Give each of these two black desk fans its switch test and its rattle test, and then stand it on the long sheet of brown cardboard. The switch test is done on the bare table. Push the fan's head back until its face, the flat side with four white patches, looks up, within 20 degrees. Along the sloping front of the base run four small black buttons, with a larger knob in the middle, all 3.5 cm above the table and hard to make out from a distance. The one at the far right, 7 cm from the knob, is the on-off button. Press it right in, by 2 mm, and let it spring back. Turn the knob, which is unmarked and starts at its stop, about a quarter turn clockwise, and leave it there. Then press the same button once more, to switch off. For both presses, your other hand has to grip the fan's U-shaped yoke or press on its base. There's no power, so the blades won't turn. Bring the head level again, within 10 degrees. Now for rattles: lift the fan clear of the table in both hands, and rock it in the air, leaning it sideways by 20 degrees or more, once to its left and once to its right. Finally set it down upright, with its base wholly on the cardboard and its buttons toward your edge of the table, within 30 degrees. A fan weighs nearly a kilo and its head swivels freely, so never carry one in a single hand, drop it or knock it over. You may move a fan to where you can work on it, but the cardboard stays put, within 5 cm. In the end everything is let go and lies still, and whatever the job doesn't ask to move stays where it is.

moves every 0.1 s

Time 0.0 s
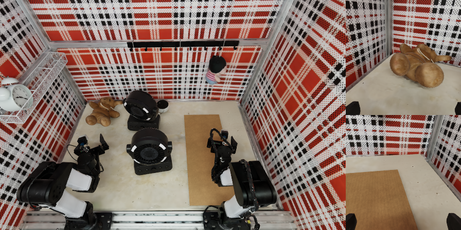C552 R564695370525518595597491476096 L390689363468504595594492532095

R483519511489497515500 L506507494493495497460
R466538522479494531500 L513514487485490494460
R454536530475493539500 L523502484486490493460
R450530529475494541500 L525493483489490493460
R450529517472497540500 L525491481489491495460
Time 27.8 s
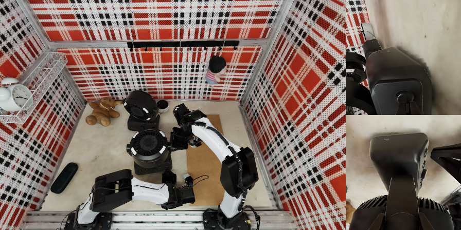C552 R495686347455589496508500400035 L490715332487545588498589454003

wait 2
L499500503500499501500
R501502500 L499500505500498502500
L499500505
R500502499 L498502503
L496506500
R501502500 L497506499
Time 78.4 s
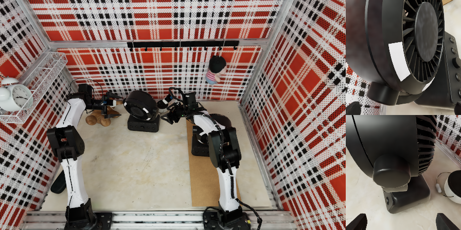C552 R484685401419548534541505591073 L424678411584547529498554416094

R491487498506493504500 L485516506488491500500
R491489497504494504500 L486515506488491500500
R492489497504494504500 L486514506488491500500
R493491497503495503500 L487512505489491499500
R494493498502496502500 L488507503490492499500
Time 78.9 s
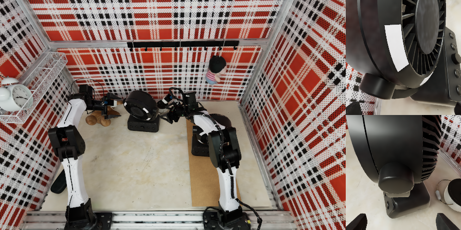C552 R483683401417545533537502593073 L422682412582549529501550413094

R496495499 L491502501493494498500
R497496500 L495501501495496498500
L500500500497498498500
R499502500
R500503500 L502500500
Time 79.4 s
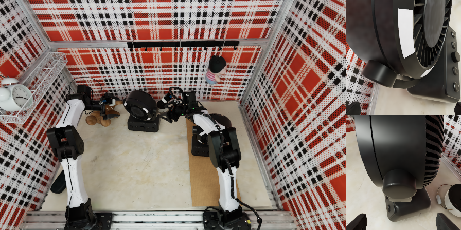C552 R482681401415543532535501594073 L420682412581550531506544411094

R500503500 L502500500
R501504500
R501504500 L502500499
R501504500 L502500499
R501503500 L502500499
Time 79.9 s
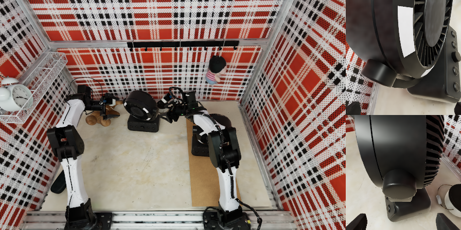C552 R482681401415543532535501594073 L420682412581550531506544411094

R501503500 L502499499
L502499499
L502498499
L502497499
L501497499
L501497499
L500497499
L501497500
L500496500
L501496500
R491504503 L500496500
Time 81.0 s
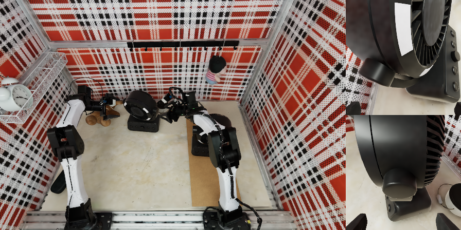C552 R482682401416543531535501594073 L420683412581550530506544411094

R482507506 L500496500
R477508508 L500497500
R477505508 L501497500
R483499508 L500497500
R488495509503502502500 L500497500
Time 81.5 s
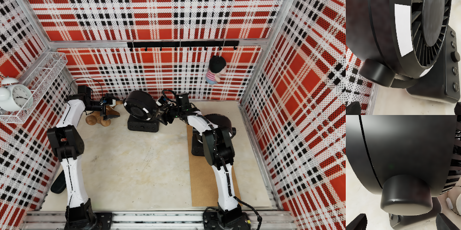C552 R475688402416546529534503594073 L420683412581550530506544411094

R492491509503502502500 L500497500
R495490507503502502500 L500497500
R496489506503501502460 L500497500
R497490505503501502460 L500497500
R497490505503501502460
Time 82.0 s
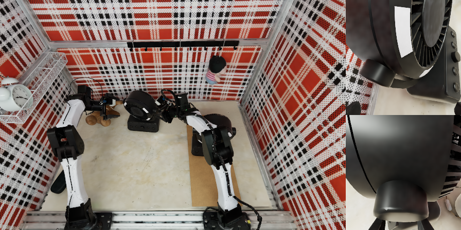C552 R474688403417546530535503594035 L420683412581550530506545411094

R497490504503500502465
R497490504503500502466
R497490504503500502466
R497490504503500502490
R498491503503500502490
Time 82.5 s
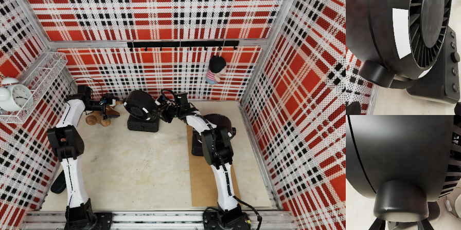C552 R474688403416546530535503593035 L420683412581550530506545411094

R498493499502498502490
R498496494501496501490
R499497497500493501490 L499498502
R500497500500490501490 L499498505502499501500
R502498502499488501490 L506502507
R504498500499486501490 L513510507
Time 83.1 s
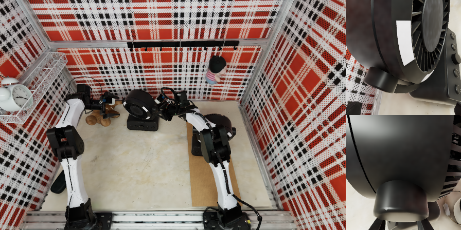C552 R473688406415546526531503595035 L420681413581549532506547412094

R505496502500488502490 L515512506
R504494503501489502490 L516512505498500500500
R503492503502491502490 L511509505
R502492501502493502490 L505508505
R502492497502494502490 L504510506
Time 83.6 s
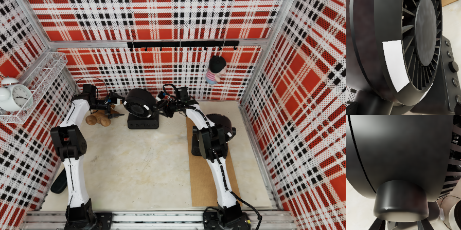C552 R473688410413546520524503597035 L426682414582548530505547412094

R503492495502495502490 L505511505
R503492495502495502490 L505513505498498502500
R503492495502495502490 L504514504497498502500
R503492494502495502490 L505514503497498502500
R502492494502495502490 L505515503497498502500
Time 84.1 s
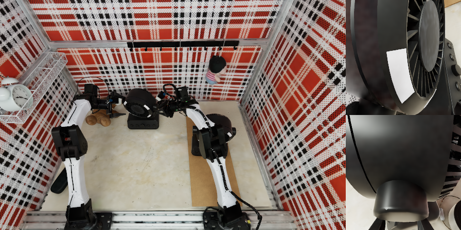C552 R474688410413546520523503597035 L428682415583547530505548412094

R501492494502496502490 L503516503497498502500
R500492494501496502490 L501516503497498502500
R499492495500497502490 L499515503497498502500
R499493495500498502490 L499515503497498502500
R498493496 L499515502497498502500
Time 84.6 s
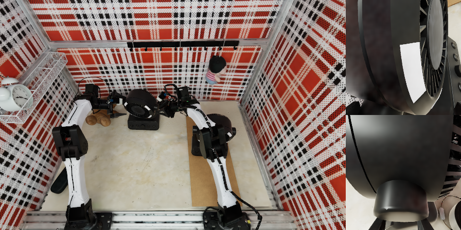C552 R475688409413545518521502598035 L429682415583547530504548412094

R498493498 L499515502497498502500
R497493499 L499514502497498502500
R497493499 L499511502498498502500
R497493499 L499508502
R498494499 L499507501
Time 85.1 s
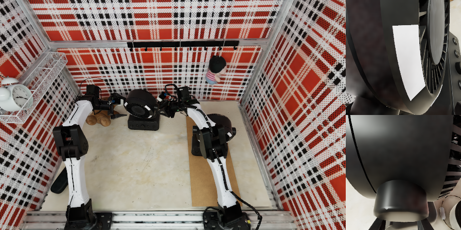C552 R475688409413545517521503598035 L429685415581550531505547412094

R498494499 L500503500
R498494499 L500502500
R498494499
R498494499
R498494499
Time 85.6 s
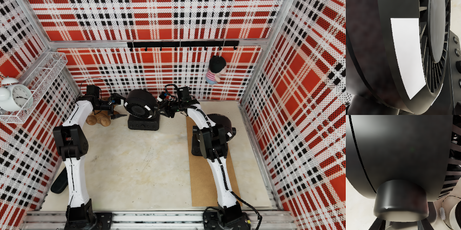C552 R475688409412545518521503598035 L429686416581550531505547412094

R498494499
R498494499
R498494499
R499497500500500500516
R500499500500500500516
R499497500500500500515 L501503501
R503511505497504496500 L502505503
R506529509492506493500 L503507505
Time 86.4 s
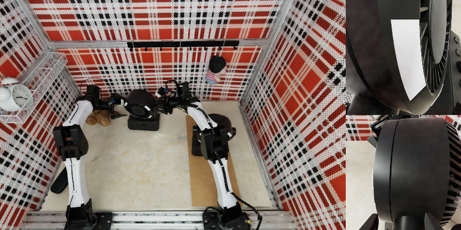C552 R471674406407534515514493599049 L429686416581550531505547412094

R509542511489508490500 L503509507
R511548512487509489500 L503508506
R512554512486509489500 L502506505
R512559511485509488500 L501503504
R513561511484510488500 L500503504
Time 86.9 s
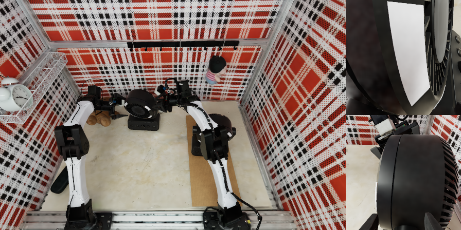C552 R470670406407532515513490599049 L430687416581550531505546411094

R513561512484510488500 L500502504
R513560512485510488500 L500502503
R512559512485509488500 L500502502
R511555512487509489500
R511547510489508491500
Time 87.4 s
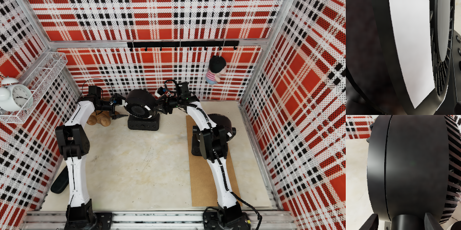C552 R472678408409538516516497599049 L430688417581550531505546411094

R508533506492506493500
R505521503495504495500
R503509502498502498500
hold
R500498500
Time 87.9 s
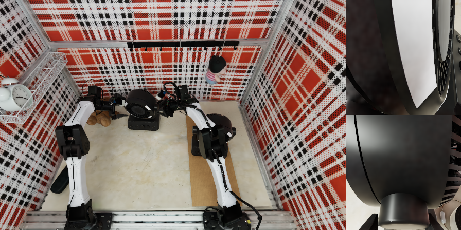C552 R473686409412545517521503598049 L430688417581550531505546411094

R500497500
R500496500
R499494501
R499494501
R499494500
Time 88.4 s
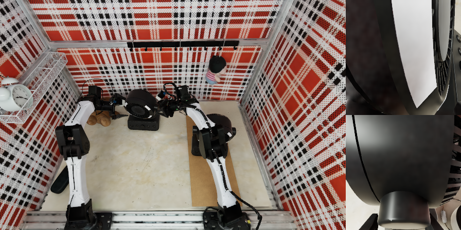C552 R473686409412545517521503598049 L430688417581550531505546411094

R499495500
R499495500
R499496499
R500496499
R499496499
R500497499
R500497499
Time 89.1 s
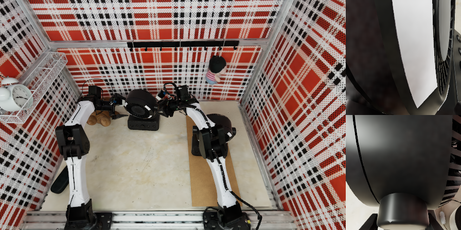C552 R473686409412544517520503598049 L430688417581550531505546411094

R500497499
R500498500500500500460
R500499500500500500460
R500500500501499500465 L499499497499501500500
R500499500502499500465 L497498495498502499500
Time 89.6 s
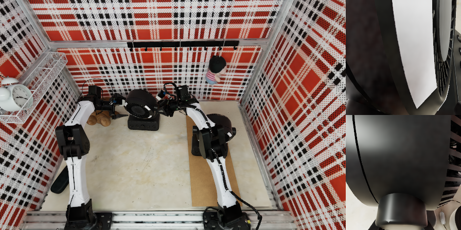C552 R473686409412544517520503598035 L430688417581550531505546412094

R500499498503497500465 L497498491496502500500
R500498498505496500490 L498499486494502501500
R500498497507495499490 L497499482493502502494
R500497495508493499490 L495498481493501503494
R500496494510492499490 L495496480492500502489
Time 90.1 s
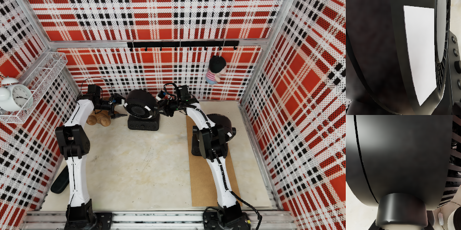C552 R473686409412544517518499598035 L429687416581552528503544410087

R500496494511491499490 L494496478490499502492
R500495493511491499490 L494494476489498502486
R500495493511491498490 L494493474488498501490
R500496494508493498490 L495494477489498501494
R501496495508494498490 L495495477489497500489
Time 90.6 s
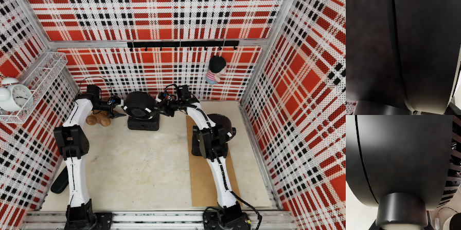C552 R473685407411542514511490599035 L429686412580554526504538408070

R500496496508494498490 L495495478489496500490
R500497497507495498490 L495495479490496500495
R500497497507495498490 L495495480489496499487
R500497496508496498490 L495495481488496498487
R500497496509497499490 L494495482487496497480
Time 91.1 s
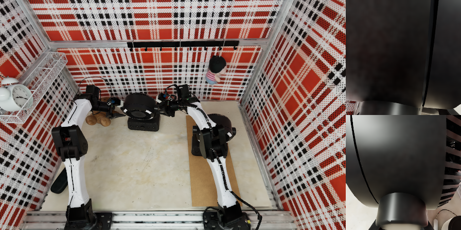C552 R474684406410543512507486599035 L428686410579556525503537407062

R499497495510497499490 L494494482485496496481
R499497495509498498490 L494494483485495496476
R499497497508498498490 L495494485486495495478
R499498500505500498490 L497500484488497496500
R499499501504500498490 L497500486490498497500
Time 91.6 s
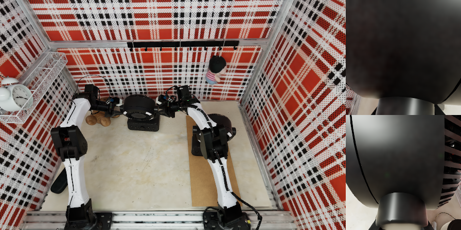C552 R474683405410542512504481598035 L427684409579557524506532405040

R499499501504500498490 L497500487491498497500
R499499501504501498490 L498500487492499498460
R499499502503501498490 L498501489494499499490
R500499503502502498490 L498501492496500500462
R500500504501503498490 L498501495498500500463
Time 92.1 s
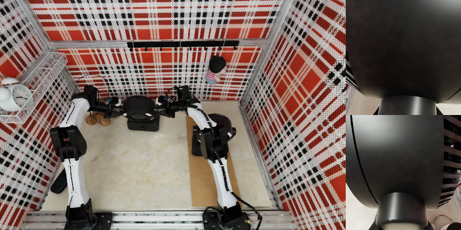C552 R473683404409541511501477597035 L427684406580556521508525404037

R500500504500503498490 L499501497499500501464
R500500504500503499490 L499501498
R500500504499503499490 L499501498
R500500504499503499490 L499501499
R500500504499503499490 L499501499
R500500504499503499490 L499501499
R500500504499503499490 L499501499
R501500504499503499490
R501500504499503499490
R500500504499503499490
R500491498500502500490 L500492495501501500490
R500481492501500501490 L500483490502501500490
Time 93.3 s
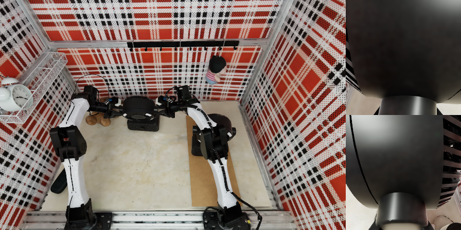C552 R473683403410542511501477597035 L427684405580556521509523403036

R500475485 L501478483
R500470480 L501473478
R502469472499499503490 L503470469502502500490
R504468468498498504490 L505467464503503500490
R503468464499497505490 L505466461504503499490
